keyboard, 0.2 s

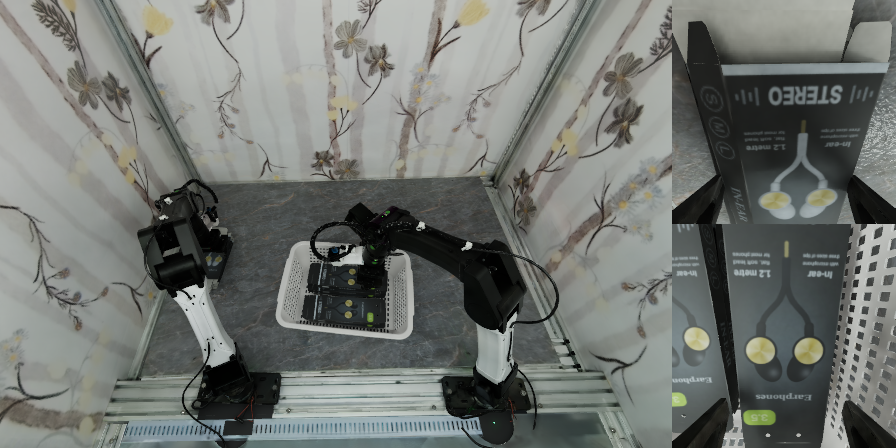R 71 788 435, -15 99 3, 11 -1 99, 81. L -415 846 542, 4 100 -2, 100 -4 -4, 89. Camera 883, -1 79 61, 100 2 0

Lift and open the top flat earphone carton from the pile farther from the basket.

R> a1 r25 w1 i4 e1 j6 z14 L> d18 r28 w3 i6 e3 l2 x1
